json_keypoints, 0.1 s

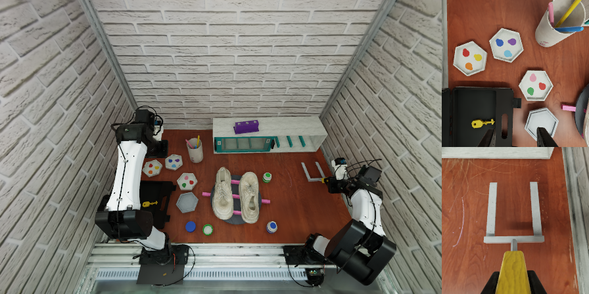R 279 -436 140, 66 2 -75, 3 -100 1, 22. L 332 318 280, 40 0 -92, 1 -100 0, 38. Camera -117 65 879, 63 0 -78, 0 -100 0
{"right": {"points": [199.2, -438.0, 229.5, 278.3, -415.1, 139.7, 279.7, -457.0, 140.1]}, "left": {"points": [283.6, 317.6, 390.0, 331.9, 289.2, 280.1, 331.4, 346.8, 280.1]}}

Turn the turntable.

{"right": {"points": [175.3, -423.1, 251.1, 250.6, -388.0, 163.9, 256.7, -407.0, 163.8]}, "left": {"points": [283.7, 317.6, 390.1, 331.9, 289.3, 280.1, 331.4, 346.8, 280.1]}}
